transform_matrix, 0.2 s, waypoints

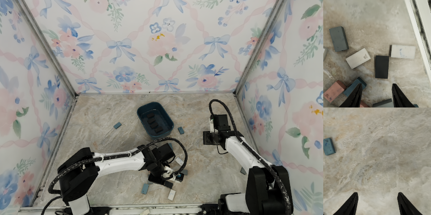R 330 -293 98, 48 -1 -88, -1 -100 0, 60. L 143 -42 53, -10 -32 -94, -93 36 -3, 42. Camera -113 -22 907, 63 -2 -78, -2 -100 0
right matrix: 0.876 -0.015 0.482 0.330 -0.014 -1.000 -0.005 -0.293 0.482 -0.002 -0.876 0.098; gripper: 0.060
left matrix: -0.350 -0.932 -0.097 0.143 -0.876 0.362 -0.318 -0.042 0.331 -0.027 -0.943 0.053; gripper: 0.042

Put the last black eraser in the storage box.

right matrix: 0.866 0.008 0.499 0.328 0.006 -1.000 0.006 -0.297 0.499 -0.002 -0.866 0.102
left matrix: -0.367 -0.921 -0.129 0.135 -0.867 0.389 -0.312 -0.046 0.338 -0.003 -0.941 0.047; gripper: 0.041
